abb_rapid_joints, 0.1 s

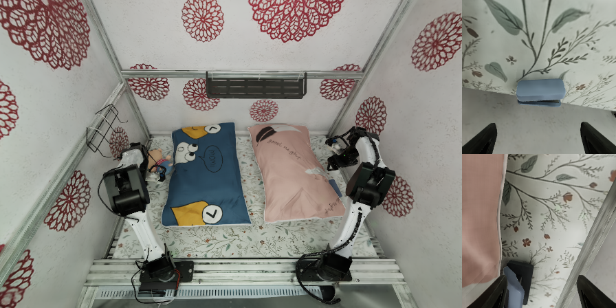R joints -23 134 122 -73 -6 -39, 445 -478 94, 14 4 -99, 28 -96 0, 73. L joints 21 121 91 -61 -24 91, 345 507 65, -14 38 -92, -95 -33 1, 88. Camera -127 64 892, 64 -1 -77, -1 -100 1
T_ROB_R: MoveAbsJ [-23.3,133.8,121.7,-73.0,-5.8,-38.9], vmax, fine, tool0;
T_ROB_R: g_MoveTo 72.8;
T_ROB_L: MoveAbsJ [20.5,120.5,90.9,-61.2,-24.3,91.2], vmax, fine, tool0;
T_ROB_L: g_MoveTo 87.6;

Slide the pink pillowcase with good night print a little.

T_ROB_R: MoveAbsJ [-22.4,140.0,131.0,-73.0,-10.5,-42.6], vmax, fine, tool0;
T_ROB_R: g_MoveTo 73.4;
T_ROB_L: g_MoveTo 88.3;
